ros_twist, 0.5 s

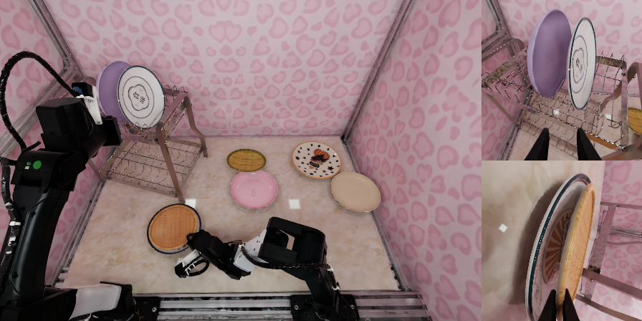R 215 127 41, 57 68 -47, 26 40 88, 5. L 365 297 449, 93 11 -36, 11 -99 0, 30. Camera -130 -52 873, 64 0 -77, -1 -100 -1

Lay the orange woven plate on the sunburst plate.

right_twist: {linear: {x: 0.000, y: -0.001, z: 0.009}, angular: {x: -0.01, y: 0.01, z: 0.00}}
right_gripper: {position: 0.026}
left_twist: {linear: {x: 0.000, y: 0.000, z: 0.000}, angular: {x: 0.00, y: 0.00, z: 0.00}}
left_gripper: {position: 0.030}
